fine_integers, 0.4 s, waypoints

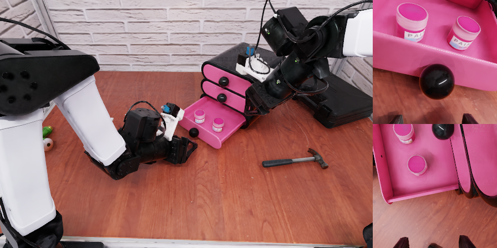R 314 -128 152, 36 25 -90, 60 -80 1, 44. L 306 49 21, 60 -63 -49, -58 -77 28, 52. Camera -128 33 502, 73 2 -68, 2 -100 -1
31414,-12774,15215,-27882,-9300,-6491,4367,30602,4887,2068,22612,-5608,11446,5230

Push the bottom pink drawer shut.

31412,-12770,15224,-27884,-9303,-6481,4374,34891,1541,2553,21414,-5305,12225,5324
